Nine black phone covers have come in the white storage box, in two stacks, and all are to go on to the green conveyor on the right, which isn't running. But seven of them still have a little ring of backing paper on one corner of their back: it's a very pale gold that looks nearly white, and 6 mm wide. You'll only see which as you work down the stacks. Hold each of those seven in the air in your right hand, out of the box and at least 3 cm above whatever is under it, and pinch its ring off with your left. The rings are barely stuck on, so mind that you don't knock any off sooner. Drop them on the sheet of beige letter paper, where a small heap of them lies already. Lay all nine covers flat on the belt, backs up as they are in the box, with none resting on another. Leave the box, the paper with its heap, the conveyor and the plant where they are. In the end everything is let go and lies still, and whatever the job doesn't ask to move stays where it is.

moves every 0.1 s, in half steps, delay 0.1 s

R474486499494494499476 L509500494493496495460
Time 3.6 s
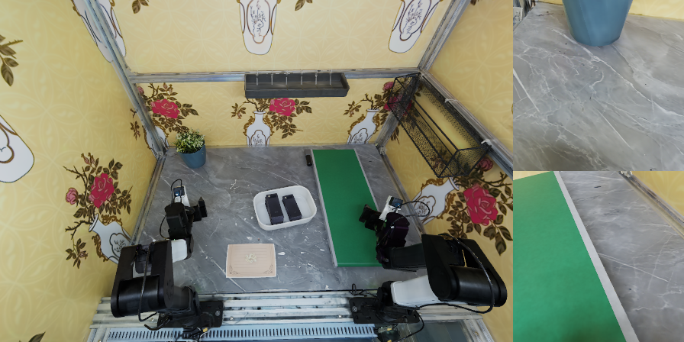C550 R615697364528538588594510466094 L430691372486537592599497517094

R448470497486490499476 L518500489486492487460
R427454497482486499487 L527500485481488482460
R425450497478488498500 L525496484479482480465
R431476488466492498500 L522504482473480479474
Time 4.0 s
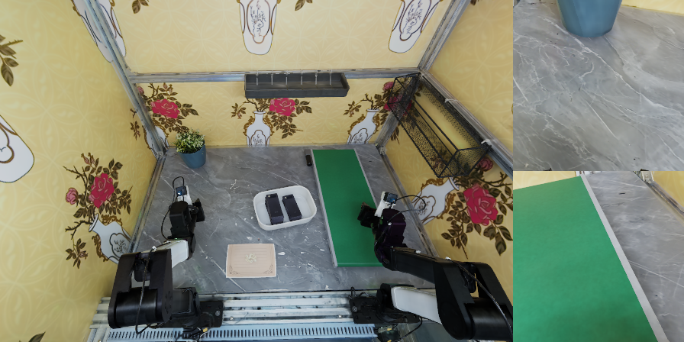C550 R604687365519538590597509476070 L435689371487543590598491518029

R435494478460494499500 L517512475469478478491
R461504479466498498500 L506516477474480485500
R461498479470498497500 L509516475474480485500
R451492479472496497500 L513514474475480483500
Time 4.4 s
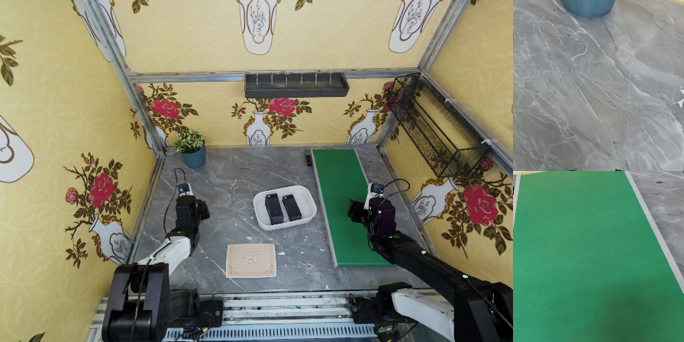C550 R594686364514552584598504481070 L438691369485554583595485526020

R428474485474492497500 L519504475475480481500
R451474491482496499500 L511498482482482487500
R455484490482500497500 L510500479480482486500
R450496485480500496500 L513504474476482486500
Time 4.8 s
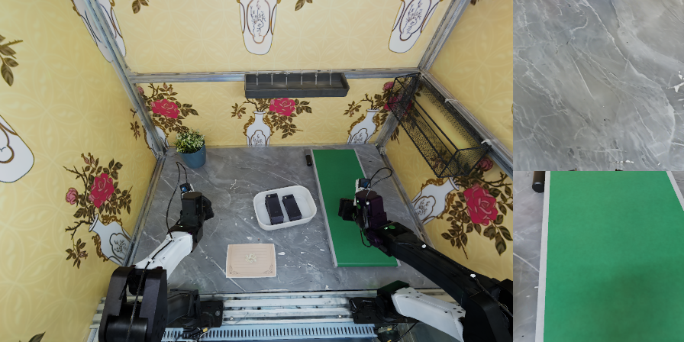C550 R583682363508559581599503488070 L442691367485562577592481533020

R427490487480496496500 L519502473475480483500
R448484493488500498500 L512500478480484486500
R452486493488502498500 L511504475478482486500
R449492491486502498500 L511508472476480486500
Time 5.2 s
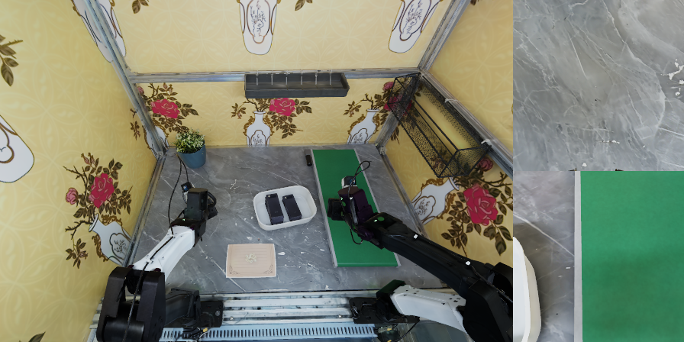C550 R572681362505566575600500493070 L446691364486570570588476541020

R426490491484496497500 L521506471473480483500
R446488494490500498500 L514506476478484488500
R450490493488500498500 L511510474476484488500
R446494492486500498500 L514512470472482487500
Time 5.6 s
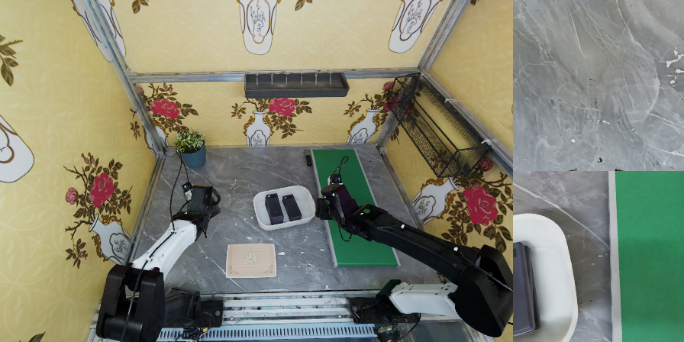C550 R561681361501571570600500498070 L449690362488577563583473549020

R426492493484496497500 L522510469470482484500
R446492494490498498500 L519508475476486488500
R446492492488498498500 L518510469474486485500
R443494492486498498500 L520512467472486485500
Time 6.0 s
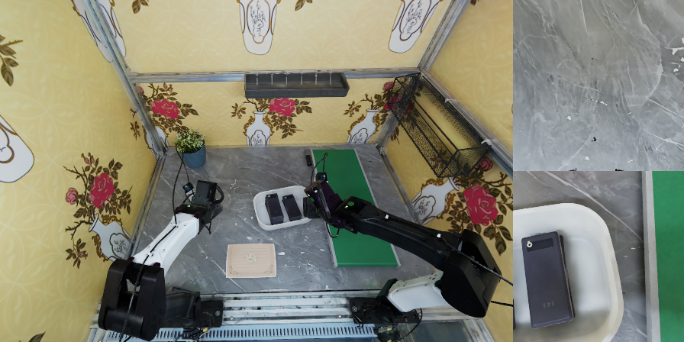C550 R550680360499576565600499503070 L452690360490583555577472557020

R420492492484494497500 L528508468471484483500
R441494491488496498500 L523506472476488486500
R443498488486496498500 L522508469474486485500
R439498487484496497500 L522510465472486485500
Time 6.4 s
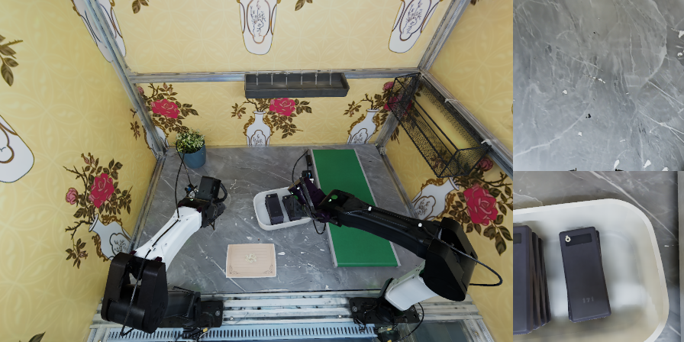C550 R538679360497579561600499507070 L456690358494588547571471564020

R419496487482492497500 L528508466469484482500
R439498487486494498500 L520506469474488485500
R444500484484494497500 L520506467474488485500
R442502483482494497500 L523506463472486485500
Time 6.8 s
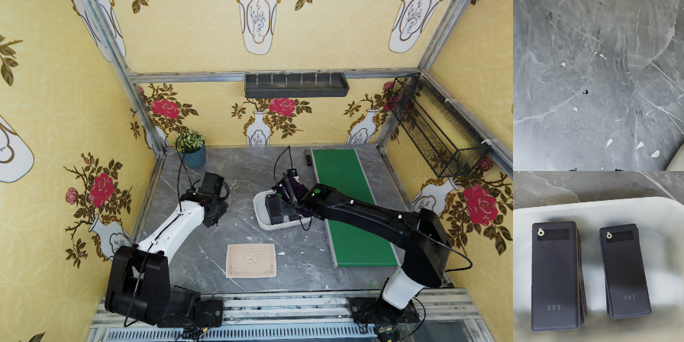C550 R527679360494583555599499511070 L460690356499592539565472570020

R421500486480492496500 L529506463469486482500
R440502483484492497500 L522506469474488487500
R475504483487496496500 L527506462469486482500
R503506482491500494500 L534506455463482479500
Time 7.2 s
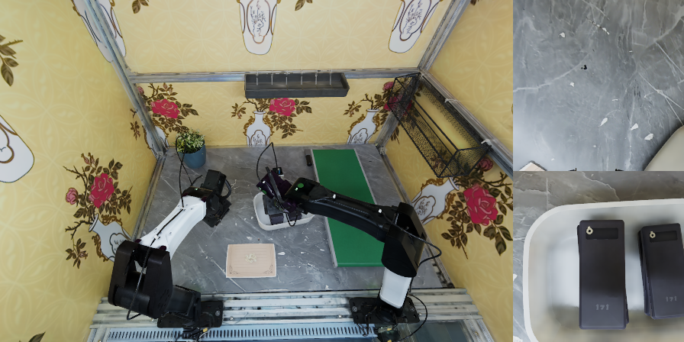C550 R516678360491586551599501516070 L463690355504595532559472576020

R506502489495502495500 L543504451456478472500
R503500494 L548502448455476469500
R501498496 L549502444451476469500
L549502442451476469500
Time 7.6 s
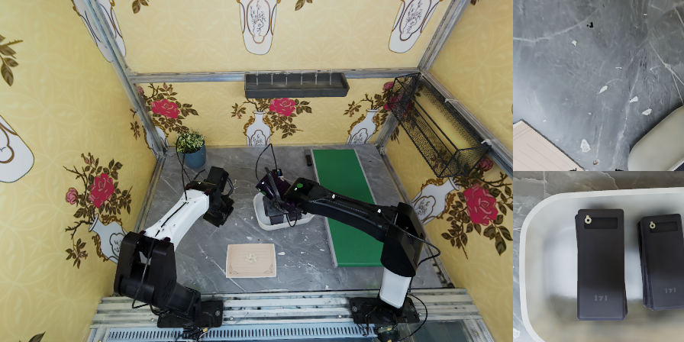C550 R516679359493587548599499516070 L470690351517597517547477585020

L536502449459482478500
L533502451461482481500
R500504498 L533498453463484481500
L532498457465484481500
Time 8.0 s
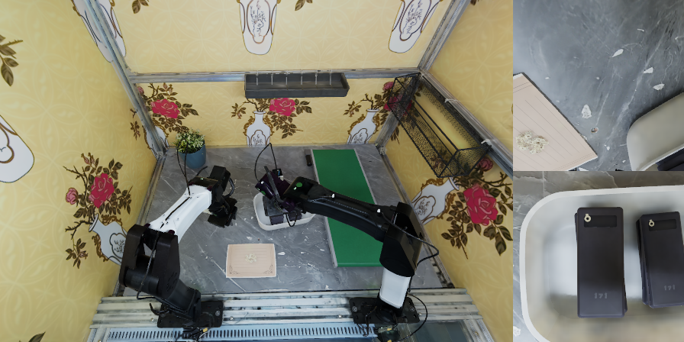C550 R516679358494588548599499515070 L476691348527596505537485592020

L523498461470488486500
L519498463472490489500
L519498465474492489500
L519498465474492489500
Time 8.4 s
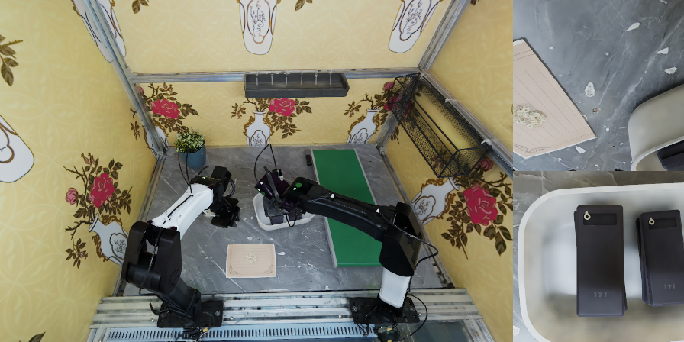C550 R516679358494588547599499515070 L479690346534594500531489594020

L519498465474490489500
L519498463472490489500
L517498464473492491500
L510500467476494496500
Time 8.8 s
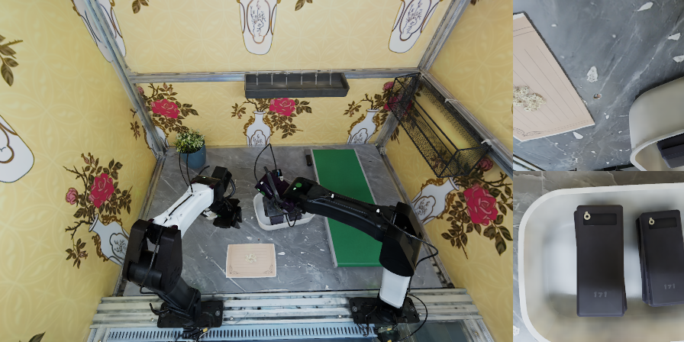C550 R516679358494588547599499515070 L482690345539592496527492596020

L505500470480496498500
L503498472482498499500
L501500472482498501500
L501500474482500501500
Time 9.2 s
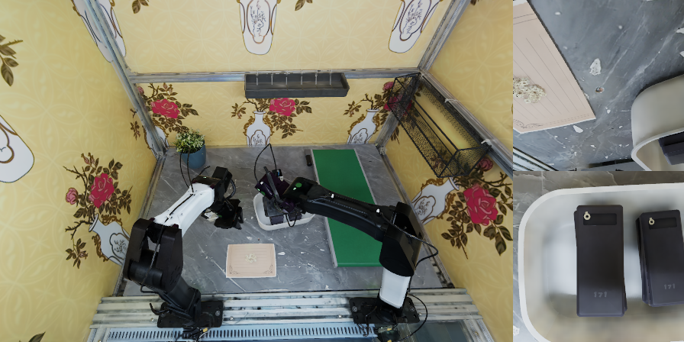C550 R516679358494588548599499515070 L483690344541591494526494596020

L500500476486500501500
L499498482490500500500
L498498487494500501500
L497498493
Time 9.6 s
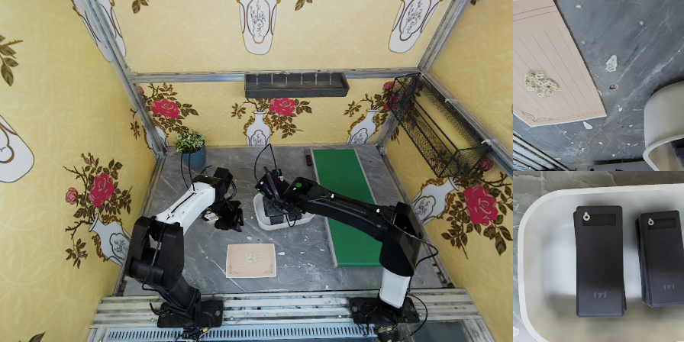C550 R516679358494588548599499515070 L483690341540591489526501597020

hold
hold
hold
hold
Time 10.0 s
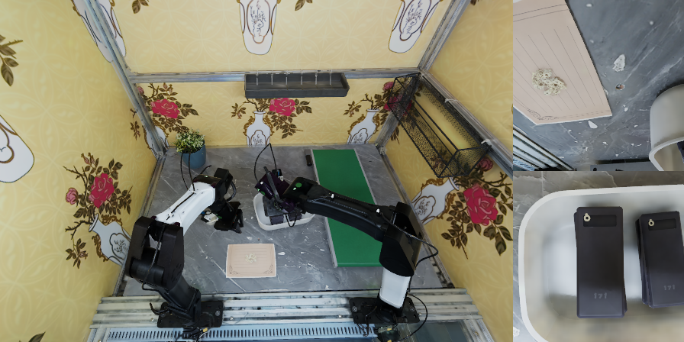C550 R516679358494588548599499515070 L482690340540591488526502597020

R499522518
R497546538
R496552542
R500566547
R502566543496496499500
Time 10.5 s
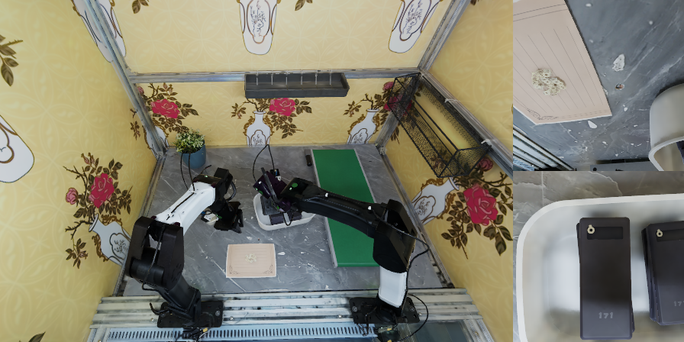C550 R515685363494587549599499514070 L482690341540591488526502597020

R499564538496494499500
R500550524496494501500
R497544516496494501500
R498540510496496501500
